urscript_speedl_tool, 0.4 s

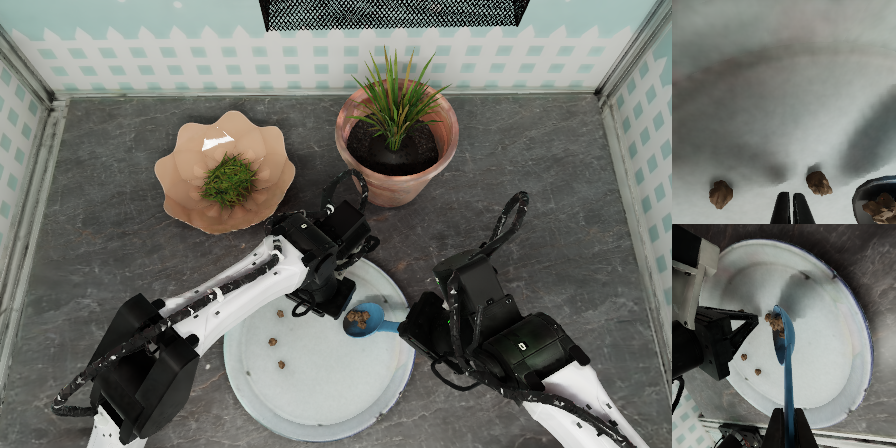R 97 759 170, -44 86 25, 74 51 -45, 4. L -24 883 240, 11 99 -8, 86 -14 -49, 0. Camera 916, -1 91 40, 100 1 0

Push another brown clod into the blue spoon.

speedl(in_tool([0.001, 0.013, 0.024, 0.00, 0.00, 0.00]), a=5) # right
rq_move(255) # right
speedl(in_tool([-0.003, -0.005, 0.026, 0.00, 0.01, 0.00]), a=5) # left
rq_move(255) # left
